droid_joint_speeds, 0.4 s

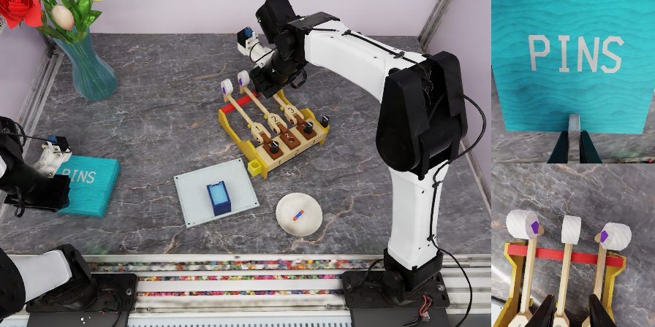R joints 29 118 101 -47 -2 -13, 440 -58 120, 36 24 -90, 65 -76 5, 32. L joints 27 67 37 -53 5 33, 174 378 56, 13 -2 -99, -11 -99 1, 10. Camera -120 2 709, 51 -2 -86, -1 -100 1

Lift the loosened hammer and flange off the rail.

[0.02, 0.04, -0.13, 0.05, 0.01, 0.04, 0.64, 0.00, 0.00, 0.00, 0.00, 0.00, 0.00, 1.00]
